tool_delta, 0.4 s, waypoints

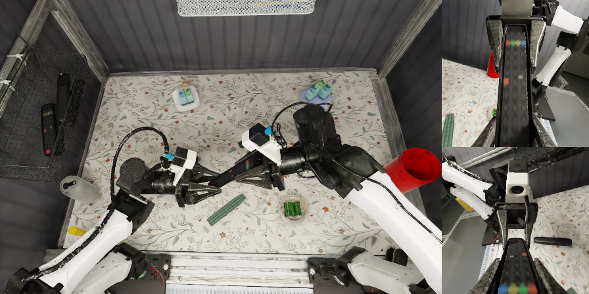R 10 556 201, -94 33 -8, 2 30 95, 35. L -50 604 188, 100 0 -3, -3 -30 -95, 35. Camera 868, -6 90 43, 100 6 0

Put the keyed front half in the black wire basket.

R501500500500500500520 L501500500500500501465
